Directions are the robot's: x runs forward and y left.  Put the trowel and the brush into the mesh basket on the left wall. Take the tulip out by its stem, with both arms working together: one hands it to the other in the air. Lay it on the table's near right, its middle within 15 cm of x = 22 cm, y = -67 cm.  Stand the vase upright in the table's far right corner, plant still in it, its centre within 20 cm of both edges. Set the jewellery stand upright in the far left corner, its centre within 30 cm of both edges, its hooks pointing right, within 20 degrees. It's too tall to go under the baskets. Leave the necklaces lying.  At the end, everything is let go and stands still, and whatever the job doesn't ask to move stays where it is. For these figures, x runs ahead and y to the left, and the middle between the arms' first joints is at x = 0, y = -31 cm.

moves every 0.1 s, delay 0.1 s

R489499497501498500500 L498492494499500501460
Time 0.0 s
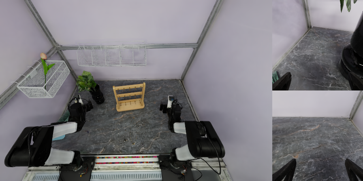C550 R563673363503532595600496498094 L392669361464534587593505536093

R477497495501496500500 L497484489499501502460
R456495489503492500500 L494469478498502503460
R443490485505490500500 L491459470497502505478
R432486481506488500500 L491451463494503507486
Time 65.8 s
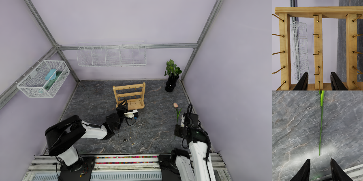C550 R572672305512592536595501468040 L481654352528501596499600499036

hold
hold
L503500508500500500524
L506500517500500500524
L510500531500500500513
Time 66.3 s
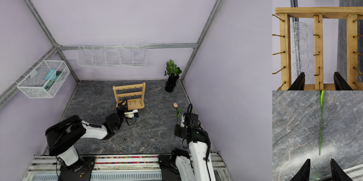C550 R572672305512592536595501468040 L482653353528500596499600500053

L510502540
L510504540
L510507535498500502500
L509508525498501502500
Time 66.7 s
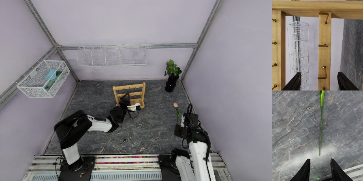C550 R572672305512592536595501468040 L485651365527497596502600502059

L507509519498501503500
L503509511497501503500
L501508507497500503500
L499507503497500502500
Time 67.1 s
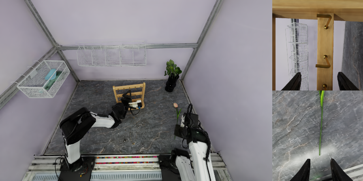C550 R572672305512592536595501468040 L488652371527497596501600502059

L499507503498500502500
L498507502
L498507502
L498506502
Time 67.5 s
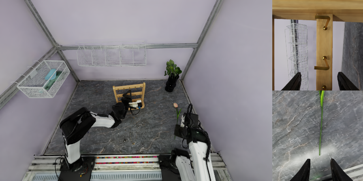C550 R572672305512592536595501468040 L488652371528498596501600502059

L498505502
L499504501
hold
hold
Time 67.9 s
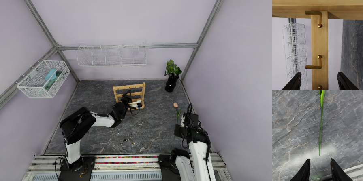C550 R572672305512592536595501468040 L488653371528500596499600500059

hold
hold
hold
L500499500500500500460
L500499500500500500460
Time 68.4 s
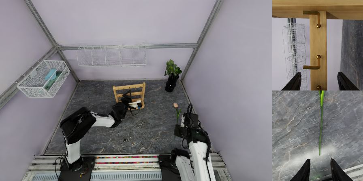C550 R572672305512592536595501468040 L488654372528500596499600500050

L500499500500500500460
L500500500500500500479
L500500500500500500480
L500500500500500500480
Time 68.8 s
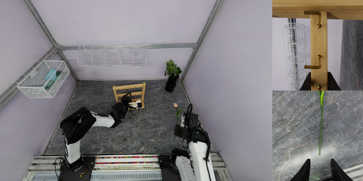C550 R572672305512592536595501468040 L488654372528500596499600500021

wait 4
L500489500501500499490
L500479500502500498490
L500467500503500497490
L499454499503500497490
L489450500503496497490
L478446501504491496490
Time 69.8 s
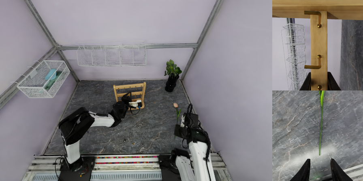C550 R572672305512592536595501468040 L488653372528502596498600498021

L458447504506481494490
L440449507508472493490
L421454508508464493490
L409461507508459494490
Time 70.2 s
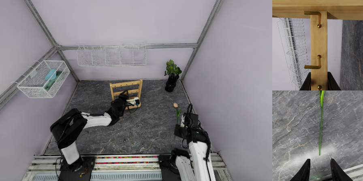C550 R572672305512592536595501468040 L479648374514506599494600495021

L402468504508456494490
L400472501508454495490
L401474497508454495490
L402474495509454495490
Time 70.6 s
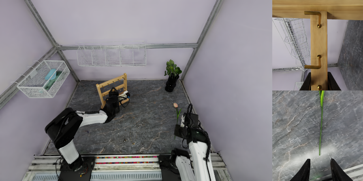C550 R572672305512592536595501468040 L451647378473505596494600493021

L404477493509455495490
L406480493510455495490
L408485496510456496490
L410489497509457497490
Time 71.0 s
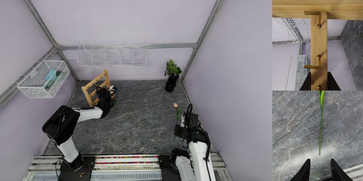C550 R572672305512592536595501468040 L421646379434503575496600493021

L415494499508460497490
L420497501509464497490
L436498509509474498490
L449501515508482498490
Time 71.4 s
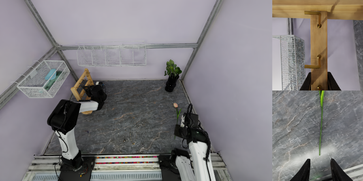C550 R572672305512592536595501468040 L396648381412501547497600493021

L465498519507491499490
L475494522507496499490
L483495520506499499490
L487498519505500499490
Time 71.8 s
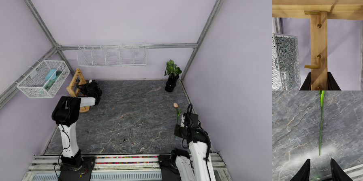C550 R572672305512592536595501468040 L380652387405500531499600495021

L491501515505501499490
L494504512504501499490
L497503507503501500490
L499502504
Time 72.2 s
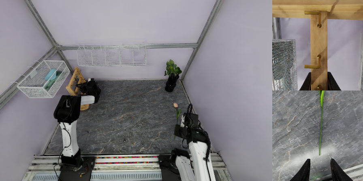C550 R572672305512592536595501468040 L376653390405500531499600498021

L500501503
L500500502
L500500502
L500500502
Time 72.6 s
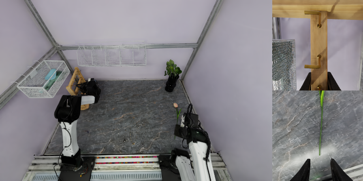C550 R572672305512592536595501468040 L376654391405500531499600499021

L500500502
hold
hold
hold
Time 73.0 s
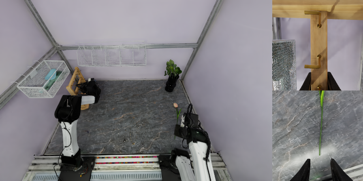C550 R572672305512592536595501468040 L376654391405499531499600499021

hold
L500500501500501500540
L500500500500501499540
L500500500500500499531
hold
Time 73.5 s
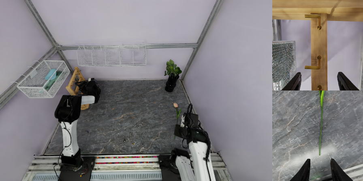C550 R572672305512592536595501468040 L376654392405499533499600499059

L500498498
L500497498
L500497498
L500496498
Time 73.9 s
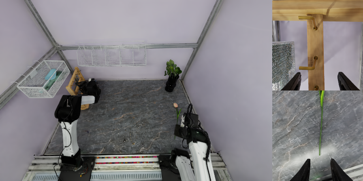C550 R572672305512592536595501468040 L376655392406500533499600498060

L500496498
L509496495
L518496492
L536496486
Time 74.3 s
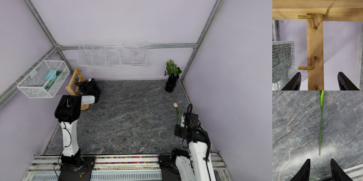C550 R572672305512592536595501468040 L376655392405500532500600498060

L550496482
L554495476500506500500
L549492472501510500500
L533487471502514500500
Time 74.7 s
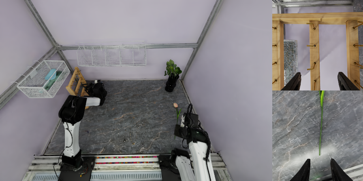C550 R572672305512592536595501468040 L392656388407500537499600497060

L521482474503516500500
L513484482503516500500
L511487489503515500500
L510492497503511499500
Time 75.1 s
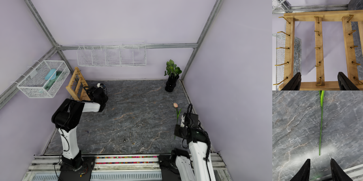C550 R572672305512592536595501468040 L397653380412500548499600497060

L509496499502508500500
L507498500502505500500
L506498499501504500500
L505499498501504500500
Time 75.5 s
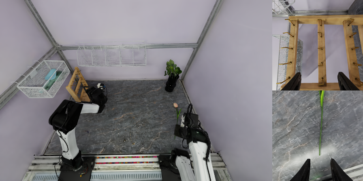C550 R572672305512592536595501468040 L398651379415500552499600499060

L505499498500503500500
L504498498
L503496499
L501497499
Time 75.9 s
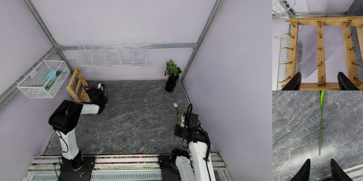C550 R572672305512592536595501468040 L400652379416500554499600499060

hold
hold
hold
hold
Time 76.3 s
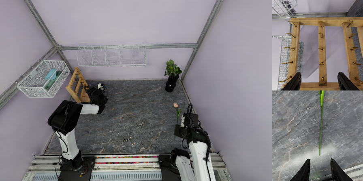C550 R572672305512592536595501468040 L400651379416500555499600499060

hold
hold
hold
hold
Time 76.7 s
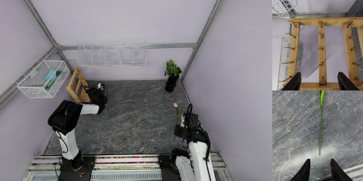C550 R572672305512592536595501468040 L400651379416500555500600499060

hold
hold
hold
hold
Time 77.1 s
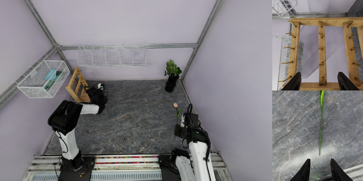C550 R572672305512592536595501468040 L400651379416500555500600499060

hold
hold
hold
hold
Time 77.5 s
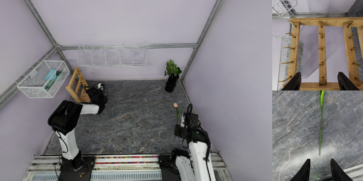C550 R572672305512592536595501468040 L400651379416500555500600499060

done
